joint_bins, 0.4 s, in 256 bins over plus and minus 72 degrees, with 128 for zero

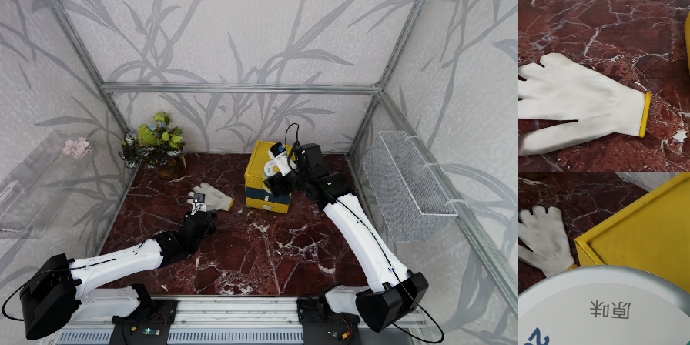R joints 24 76 84 -48 -11 -11, 333 -128 318, 62 48 -62, 63 -78 3, 78. L joints -49 71 36 -3 -39 -25, 297 122 152, 87 -6 -48, -7 -100 -1, 60. Camera -122 -65 887, 64 -1 -77, 0 -100 1

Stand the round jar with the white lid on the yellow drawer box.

118 166 169 122 120 120 102 107 146 153 117 117 119 167
